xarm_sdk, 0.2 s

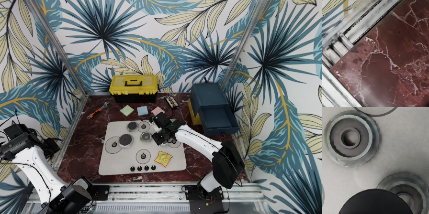R 269 -64 124, 30 28 -91, 65 -76 -1, 60. L 135 447 228, 26 27 -93, 73 -69 0, 51. Camera -113 -64 888, 62 -1 -78, -1 -100 1
right.set_servo_cartesian([269.2, -64.3, 124.0, -179.1, -24.0, 40.6])
right.set_gripper_position(545)
left.set_servo_cartesian([135.1, 447.4, 227.8, -179.9, -22.1, 46.6])
left.set_gripper_position(466)

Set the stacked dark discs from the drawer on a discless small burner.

right.set_servo_cartesian([275.9, -20.9, 103.3, -180.0, -27.5, 46.1])
right.set_gripper_position(498)
left.set_servo_cartesian([135.3, 447.6, 227.6, -179.8, -22.1, 46.7])
left.set_gripper_position(472)
